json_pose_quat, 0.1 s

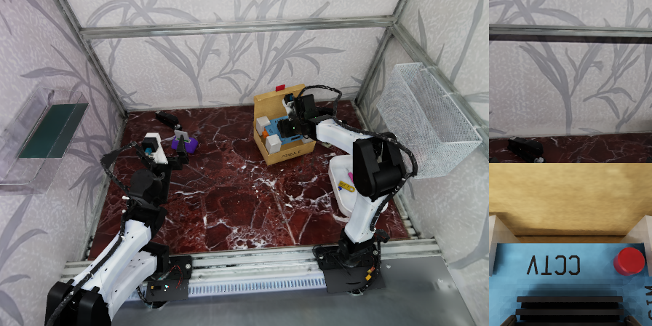R 479 -166 132, 69 20 -70, 29 -96 0, 64. L 304 244 291, 98 -8 15, -8 -100 1, 89. Camera -199 32 872, 57 -2 -82, -6 -100 -2
{"right": {"position": [0.479, -0.166, 0.132], "rotation": [0.055, -0.912, -0.133, -0.385], "gripper": 0.064}, "left": {"position": [0.304, 0.244, 0.291], "rotation": [0.037, 0.650, -0.022, 0.759], "gripper": 0.089}}

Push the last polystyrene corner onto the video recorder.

{"right": {"position": [0.478, -0.165, 0.114], "rotation": [0.056, -0.911, -0.134, -0.386], "gripper": 0.022}, "left": {"rotation": [0.037, 0.650, -0.022, 0.758]}}
